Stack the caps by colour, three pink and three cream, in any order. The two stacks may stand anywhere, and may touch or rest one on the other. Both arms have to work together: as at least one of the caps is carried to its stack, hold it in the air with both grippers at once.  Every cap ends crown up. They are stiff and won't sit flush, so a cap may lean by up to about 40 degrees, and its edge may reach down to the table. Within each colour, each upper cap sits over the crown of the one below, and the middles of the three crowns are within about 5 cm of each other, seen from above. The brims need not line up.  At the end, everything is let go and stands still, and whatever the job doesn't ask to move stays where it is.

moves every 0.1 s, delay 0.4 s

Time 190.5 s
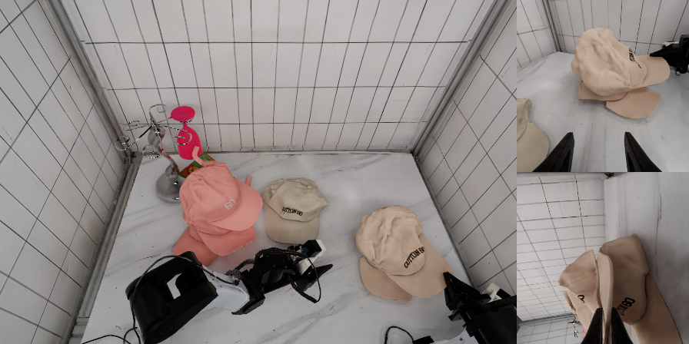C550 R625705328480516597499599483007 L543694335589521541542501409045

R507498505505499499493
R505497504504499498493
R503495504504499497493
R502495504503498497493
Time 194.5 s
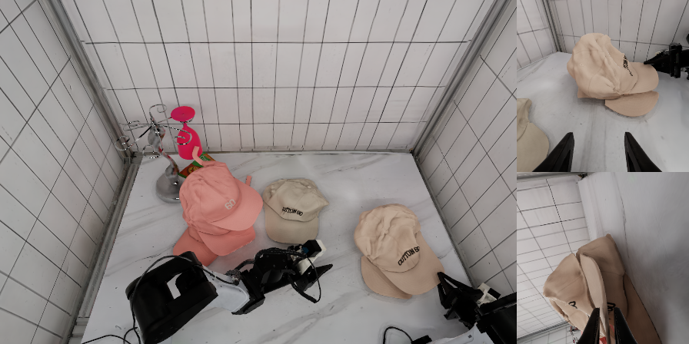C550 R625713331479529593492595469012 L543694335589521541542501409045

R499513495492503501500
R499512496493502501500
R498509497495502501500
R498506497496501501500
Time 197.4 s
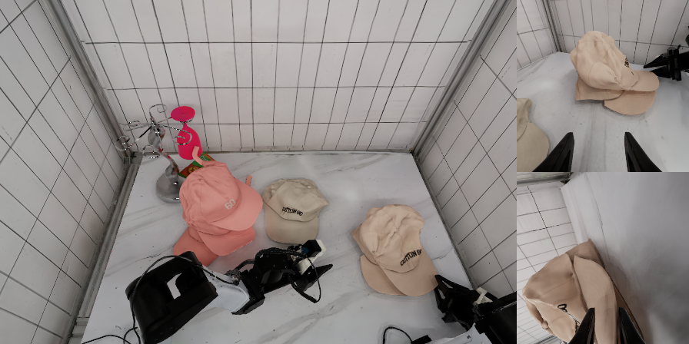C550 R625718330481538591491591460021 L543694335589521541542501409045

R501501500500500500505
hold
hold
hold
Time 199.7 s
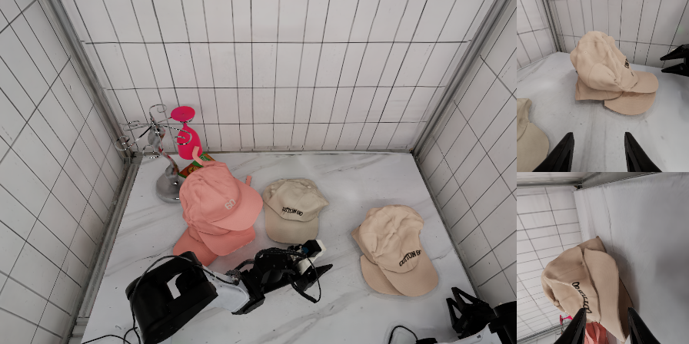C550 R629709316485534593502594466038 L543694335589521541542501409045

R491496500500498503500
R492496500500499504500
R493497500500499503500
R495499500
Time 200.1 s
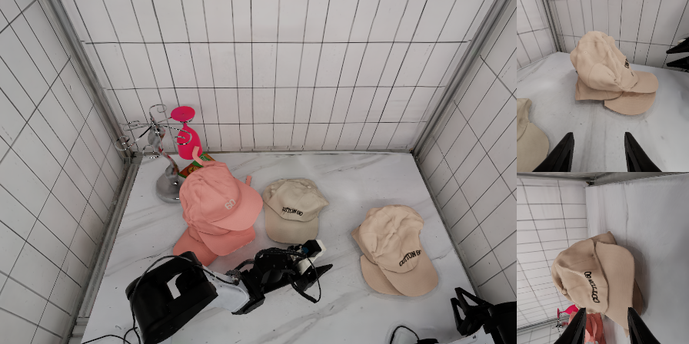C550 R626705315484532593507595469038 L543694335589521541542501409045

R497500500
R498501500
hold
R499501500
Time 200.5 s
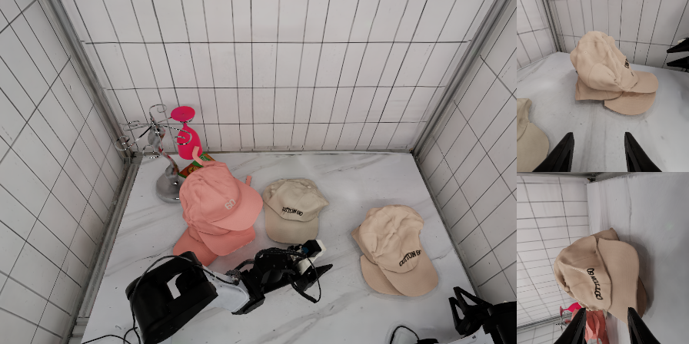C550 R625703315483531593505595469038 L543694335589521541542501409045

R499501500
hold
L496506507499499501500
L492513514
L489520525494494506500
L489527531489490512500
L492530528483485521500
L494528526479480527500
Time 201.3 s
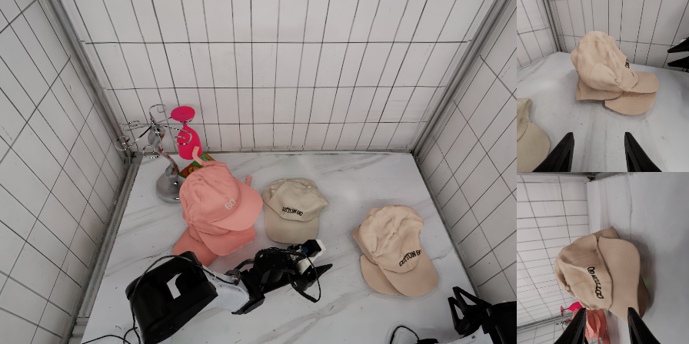C550 R625703315482531593504595469038 L542693337588521543543501410045

L486529518478475533500
L476530511479472537500
L466533500482472541500
L457536497485472545500
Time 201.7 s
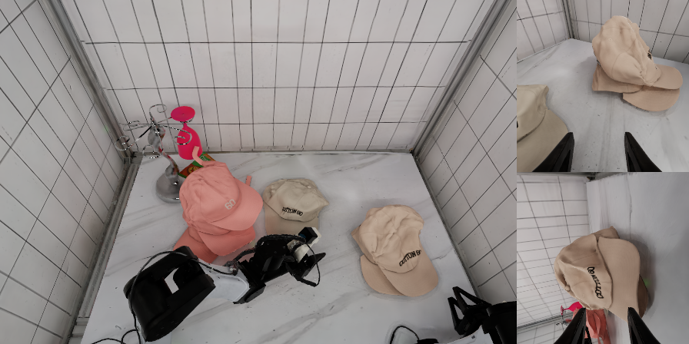C550 R624704315482531593504595469038 L540698347579536550554498416045

L450536495490472548500
L446537495494473552500
L444533493499476554500
L444523494504479556500
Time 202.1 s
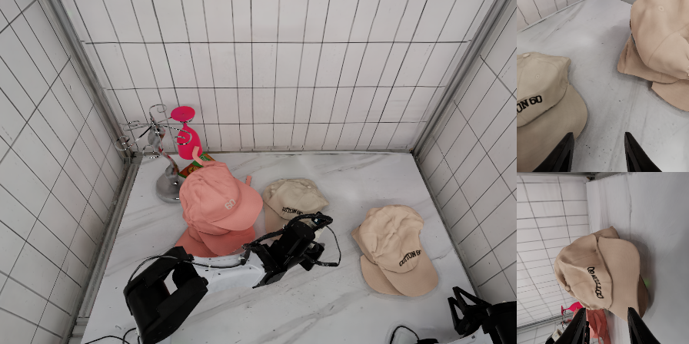C550 R624704315482531593504595469038 L537698351550563559573505432045

L449511497510483556500
L455502500515487556500
L466501503519493556500
L476501506521498556500
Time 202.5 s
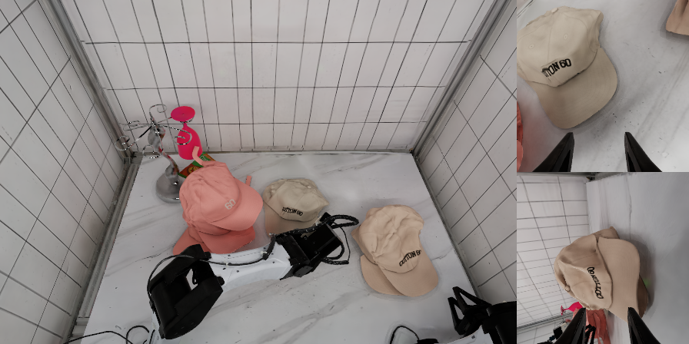C550 R625704315482531593504595469038 L528705350506577563578536449045

L486511509521502551500
L492520512520506545500
L490522511515506534500
L491521510510505525500
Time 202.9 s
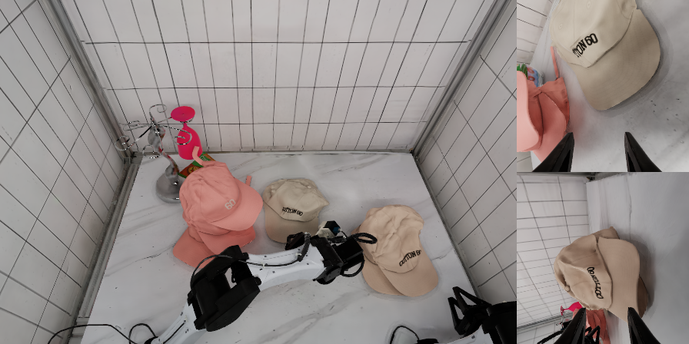C550 R625704315482531593504595469038 L524707352467561572557574464045

L494509506507504516500
L496503504505503512500
L497501502503502510500
L496503500501502510500
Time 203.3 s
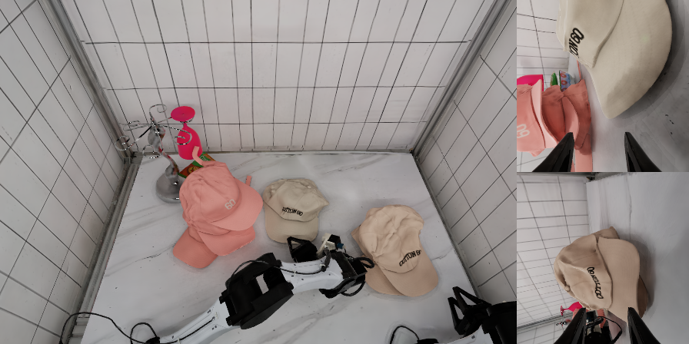C550 R625704315482531593504595469038 L522716355454537581529592474045

L496504500501502509500
L495504499500502509500
L495504499500501509500
L496504498499501507500
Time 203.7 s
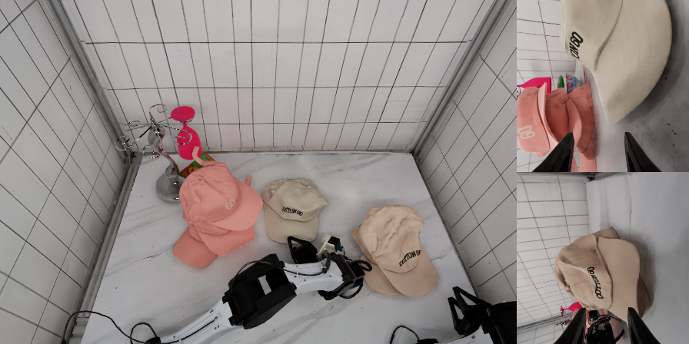C550 R625704315482531593504595469038 L523716356455534582527593477045

L497502499499500505500
L499498500
L500496500
hold
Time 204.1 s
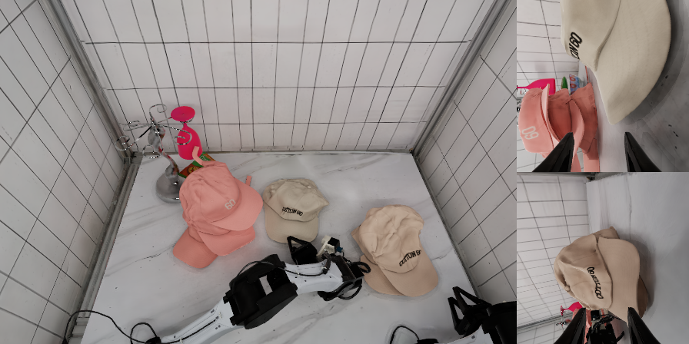C550 R625704315482531593504595469038 L521717356453530583520595477045

hold
hold
hold
L496502509
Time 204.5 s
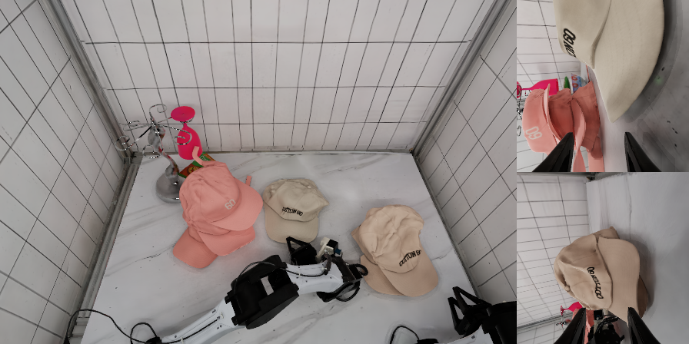C550 R625704315482531593504595469038 L521717356453529583517596476045

L490504517501500500500
L486506523
L485501526
L490499524501500497500
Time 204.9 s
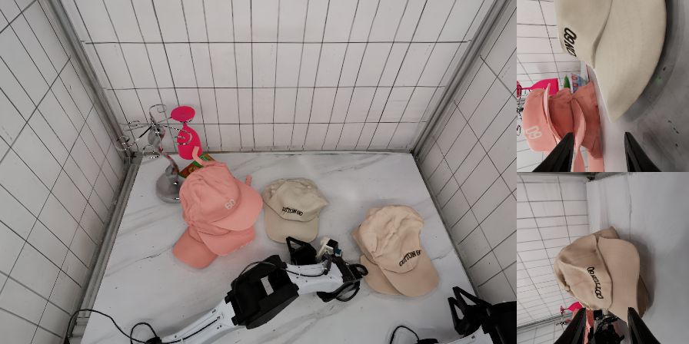C550 R625704315482531593504595469038 L521717356453529583518595477045

L493499520
L498500513501501497500
L499501508
L500498505501501498488
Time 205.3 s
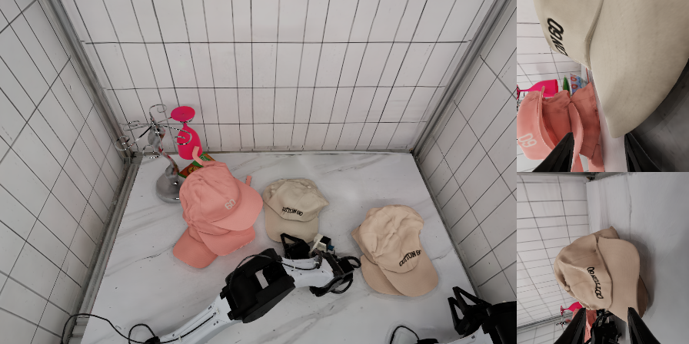C550 R625704315482531593504595469038 L516719363451528583516596477045

L500496503502500498488
L500492501504499498479
L500487500507499498485
L501482500509499498481
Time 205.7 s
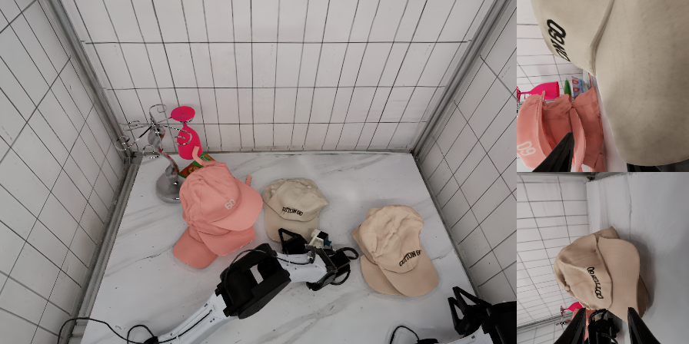C550 R625704315482531593504595469038 L515719365453526584515596478040

L502480500511499499488
L501479500509499500487
L500480501508500500494
L499485499505500501500
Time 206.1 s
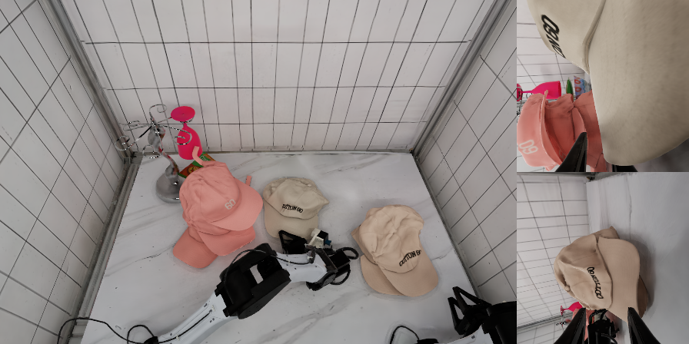C550 R625704315482531593504595469038 L515717365452524584516597482013

L500484499504500501500
L506472499504501500500
L512462499504501499496
L520449497504501499496
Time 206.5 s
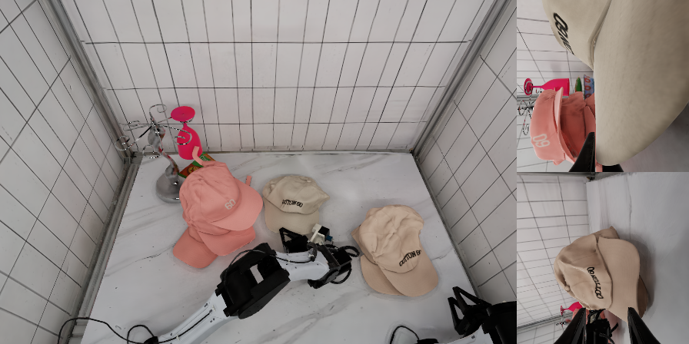C550 R625704315482531593504595469038 L515712366451519585516598487005

L526439495504501499496
L517457494503501502496
L503480492500501506496
L493498493498500509496
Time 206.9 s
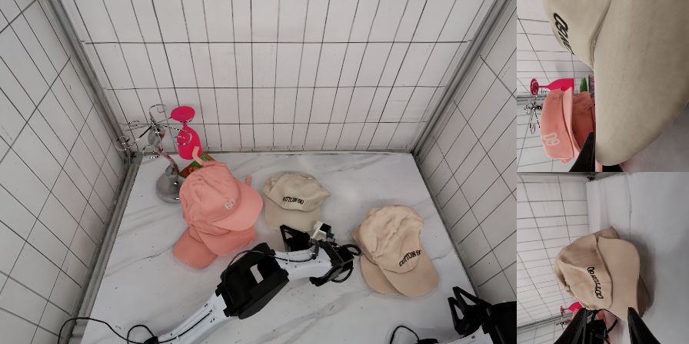C550 R625704315482531593504595469038 L518704366451519585517598489005

L495503497499500506496
L497502499500500504496
L498499500
L499497500
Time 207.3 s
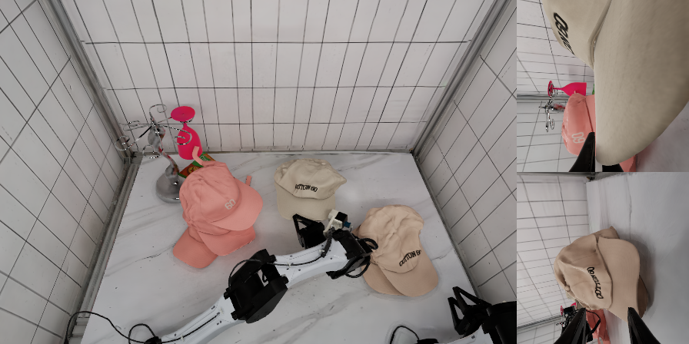C550 R625704315482531593504595469038 L523692365451517586519598491005

L499498500
L499498500
L499498500
hold
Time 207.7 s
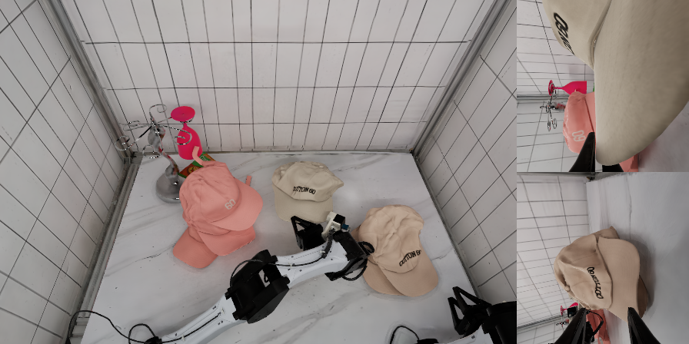C550 R625704315482531593504595469038 L523693365451517585517598491005

hold
hold
L498499499
L500494503499503502496
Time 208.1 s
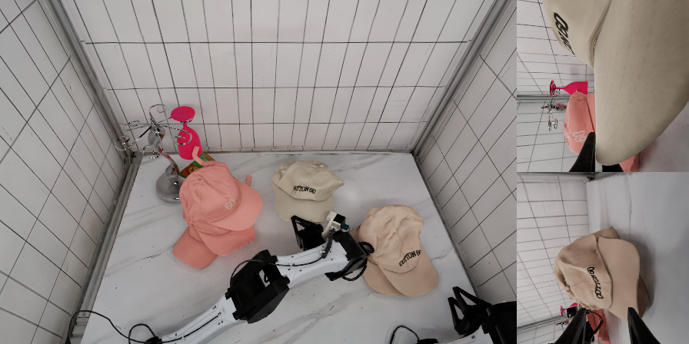C550 R625704315482531593504595469038 L523693365451516586517598492005

L502489508499506501496
L508481516501510496496
L521464526505514486496
L534453539507520480496
L540451547506527481496
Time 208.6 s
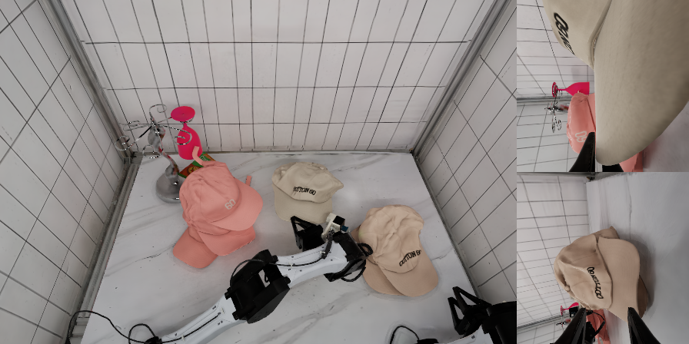C550 R625704315482531593504595469038 L521696364452515586504599485005

L551447557505538481496
L563437566504549480496
L578425570505561477496
L591412574506572475496
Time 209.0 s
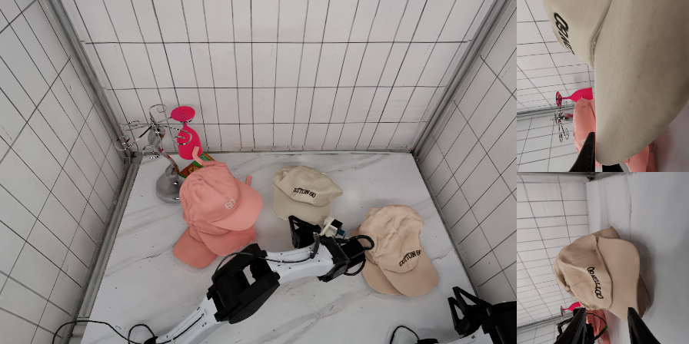C550 R625704315482531593504595469038 L522694367457516589502599483005

L603402569509581473496
L612395561512588472496
L614394543515591472496
L609395522517588472496
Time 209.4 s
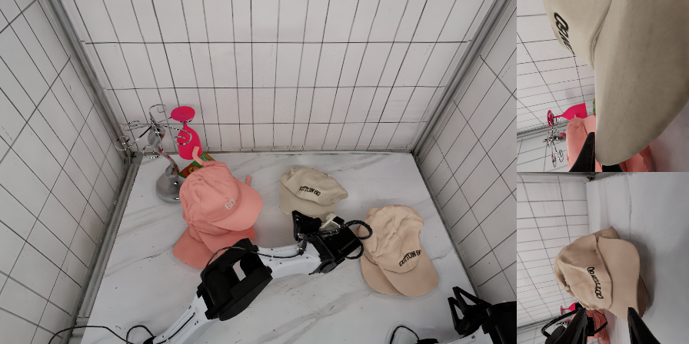C550 R625704315482531593504595469038 L526698375470529591502595470005

L601401500516582472496
L590413486514576473496
L574438474511570477496
L558463467508564482496
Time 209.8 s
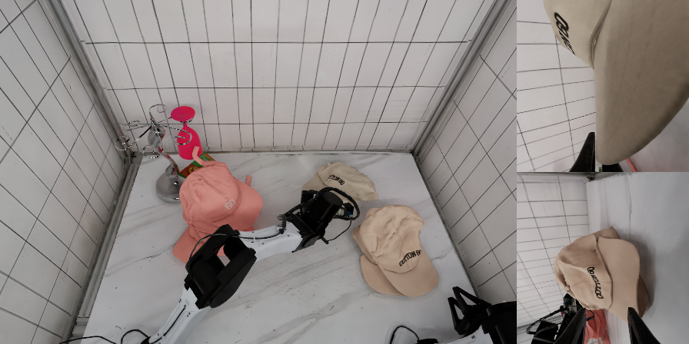C550 R625704315482531593504595469038 L544692393527542587497590457005

L540479465507557485496
L530480466507551485496
L521481469509543485496
L516484472510537486496
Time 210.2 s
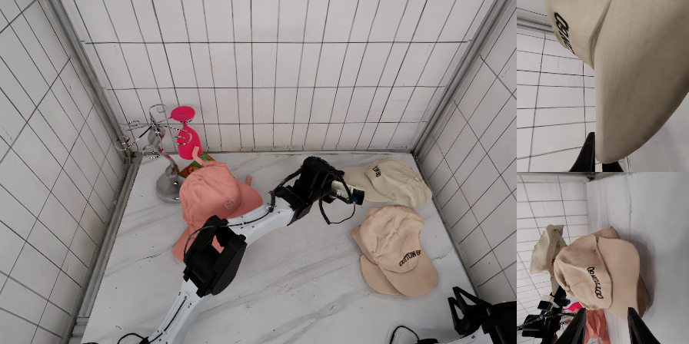C550 R625704315482531593504595469038 L563679394577533555490591460005

L513488477511528487496
L510491482511522488496
L508490486511517488496
L506483490512514487496
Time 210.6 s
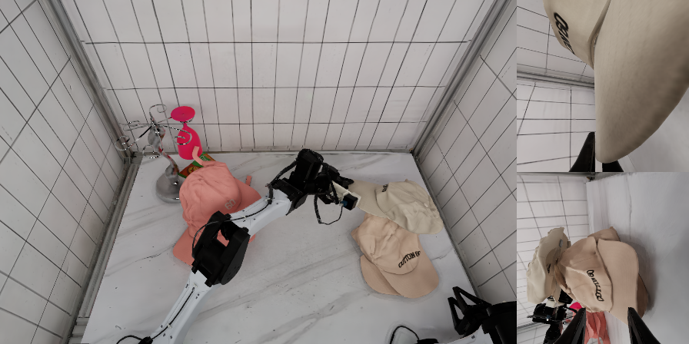C550 R625704315482531593504595469038 L569685390592531524481589459005

L506473492514512486496
L505467493515511486496
L506466493514510486496
L506467493514510486496
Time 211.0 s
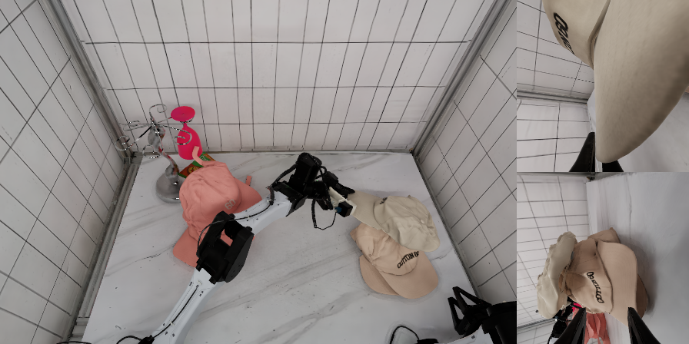C550 R625704315482531593504595469038 L570693387594532513476587457005

L506467493514510486496
L505467493514510486496
L505469494513509487496
L505469495512508488496
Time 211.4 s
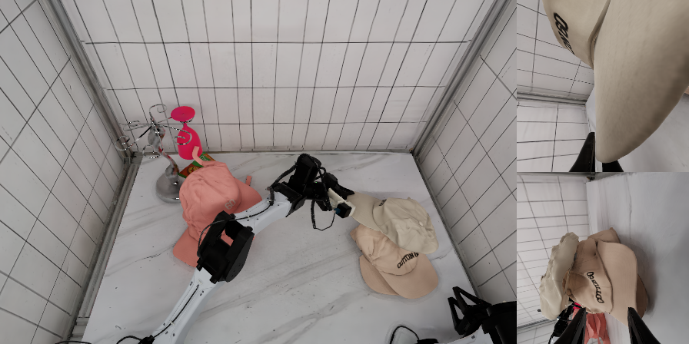C550 R625704315482531593504595469038 L570693387594532513476588458005

L505470497511506489496
L505473499510504491496
L504477500508502493496
L503482502506500495496
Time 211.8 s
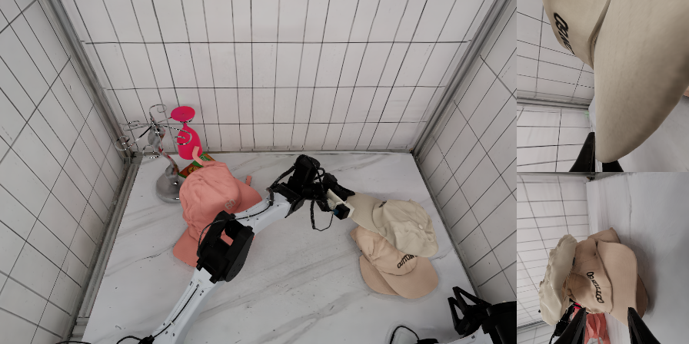C550 R625704315482531593504595469038 L570691385596527509478590462005

L502485503505499496496
L501489502503499497496
L500492502
L500495501
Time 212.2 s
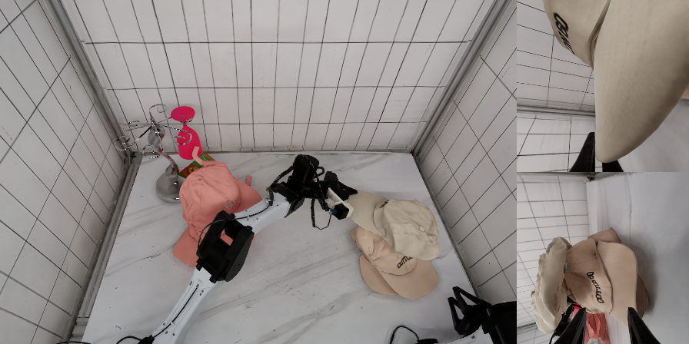C550 R625704315482531593504595469038 L571687385597522506481593468005

L500497501
L500497501
L500497501
L500498501
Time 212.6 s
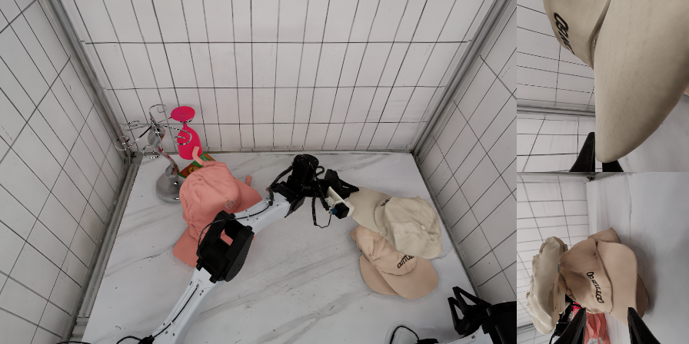C550 R625704315482531593504595469038 L571685385598519507484594471005

L500498501
L500497501
L500498501
L500498500
L500498500
L500497500
L500497500
L500497500
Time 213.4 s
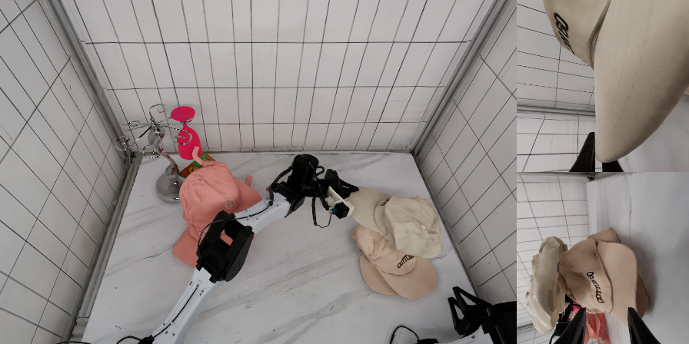C550 R625704315482531593504595469038 L571686385598519507484594470005

L500496500
L500496500
L500496500
L500497500
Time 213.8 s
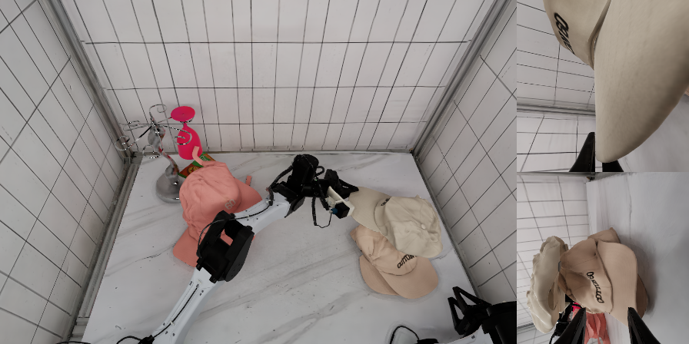C550 R625704315482531593504595469038 L571686385598520507483594470005

L500497500
L496497500502500499496
L493497501502500498496
L491501502502500497496
L490508503502500497496
L491514502
L493518500
L496517498
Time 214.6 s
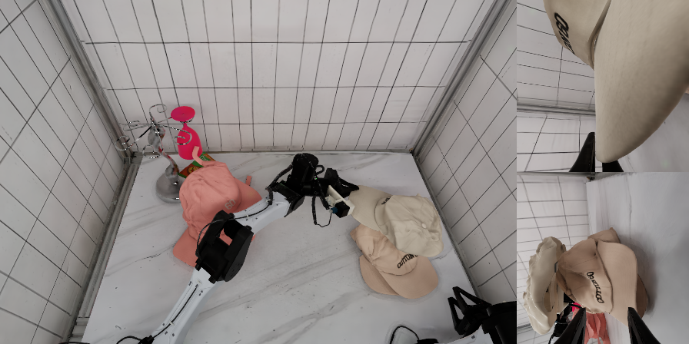C550 R625704315482531593504595469038 L571683385598518508485595472005

L498517497
L498516497
L498517497
L498518497
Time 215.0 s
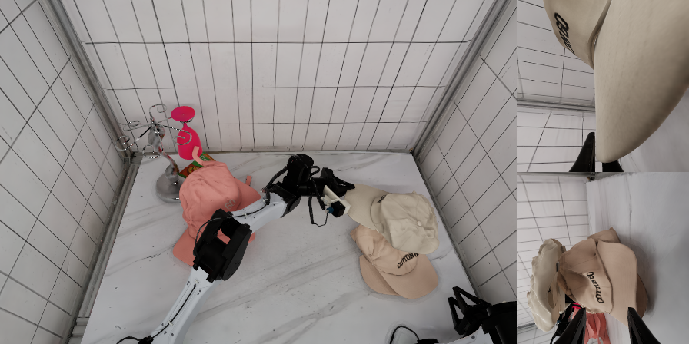C550 R625704315482531593504595469038 L568685387598516510487595473005

L498518497
L498518497
L498516498
L498512499
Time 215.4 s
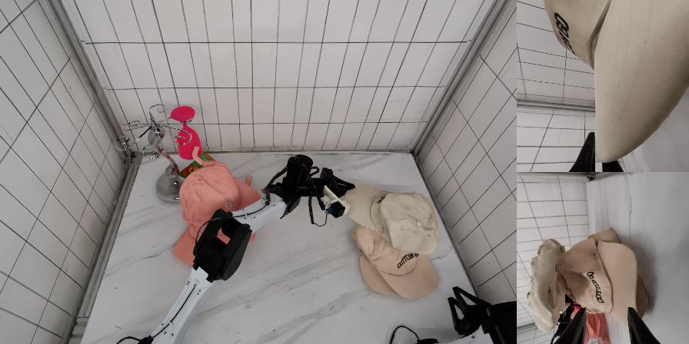C550 R625704315482531593504595469038 L569684387598515510488596474005

L499510500
L500509501
L500507500
L501507500
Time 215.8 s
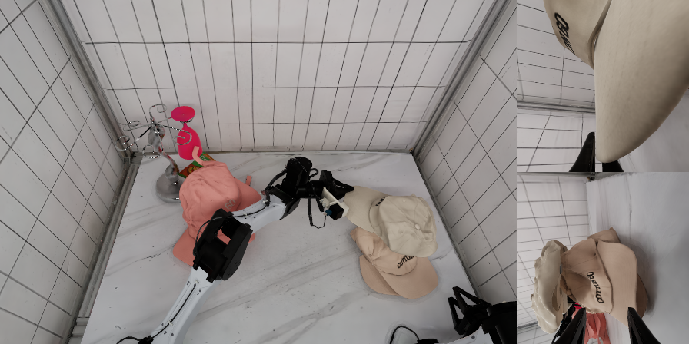C550 R625704315482531593504595469039 L568686386598515508488596473005

L501507501
L500507501
L501507500
L501506500
L500504500
hold
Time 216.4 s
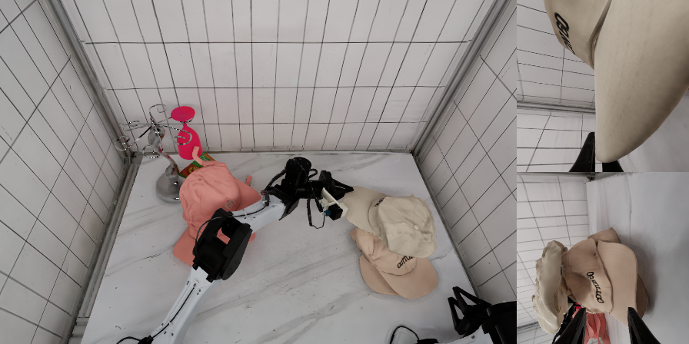C550 R625704315482531593504595469039 L568687386599515508488596473005

hold
hold
L500503500
L500506500500499500496
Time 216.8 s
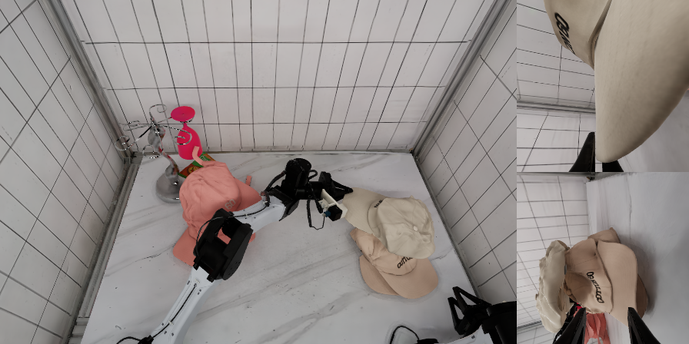C550 R625704315482531593504595469039 L568688386598516508487595473005

L500506500
L500508501
L500509501
L500509501
L500508501500498500496
L500505501
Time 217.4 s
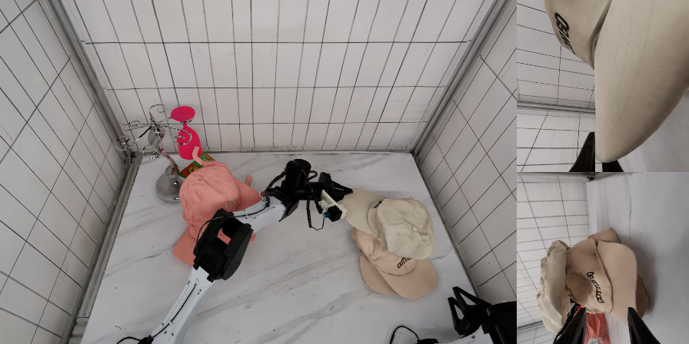C550 R625704315482531593504595469039 L568689386598516508487595472005

L500503501
L500501501
L500501502
L501501501
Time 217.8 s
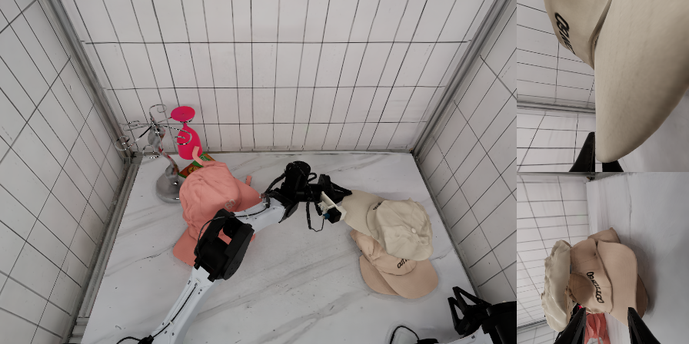C550 R625704315482531593504595469039 L568692386598516508487595472005

hold
hold
hold
hold
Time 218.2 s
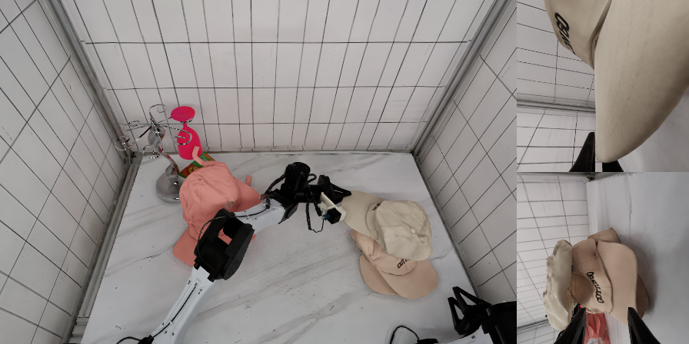C550 R625704315482531593504595469039 L567692386598516509487595472005

hold
hold
L500501500500500501509
hold
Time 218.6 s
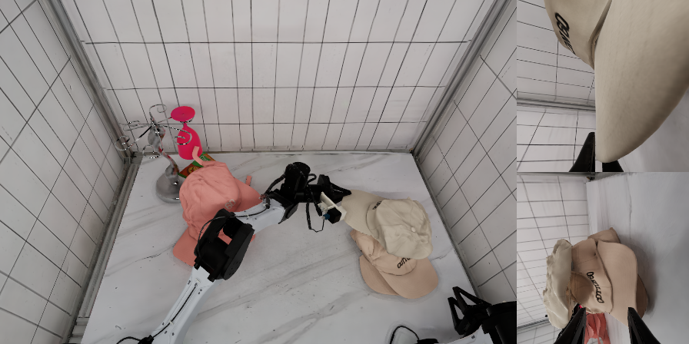C550 R625704315482531593504595469039 L567692386598516510488595472005

L500502500500500501514
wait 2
L499502500500500500492
L499502500500500500492
L500502500500500500495
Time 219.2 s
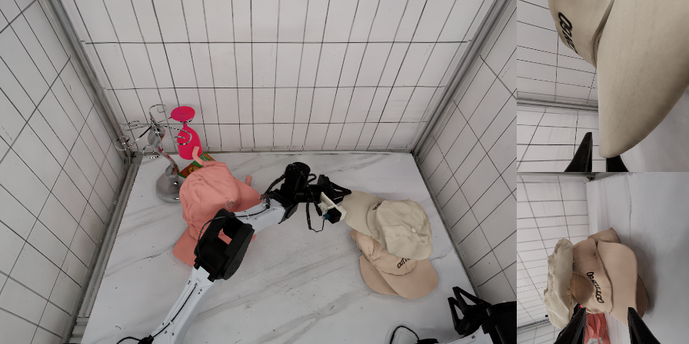C550 R625704315482531593504595469039 L567692386598516510488595472017

L500502499
L500502500
L500502500
hold
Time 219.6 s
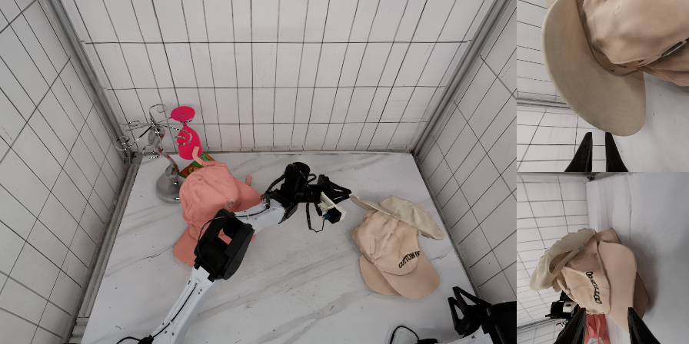C550 R625704315482531593504595469039 L567692386598515510488595473009

hold
hold
hold
hold
